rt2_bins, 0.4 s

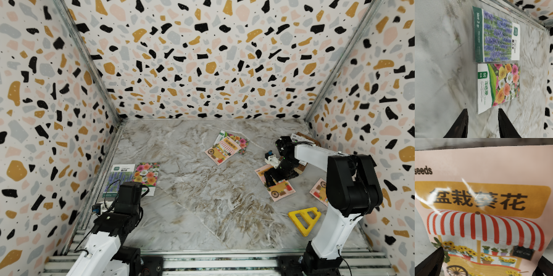R 333 -279 15, -4 2 -100, 35 -94 -4, 95. L 217 347 92, 58 34 -74, 79 1 62, 34. Camera -55 61 795, 64 -2 -77, -1 -100 1

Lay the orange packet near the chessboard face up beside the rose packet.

0 124 129 131 128 127 130 28 128 128 128 128 128 128 163
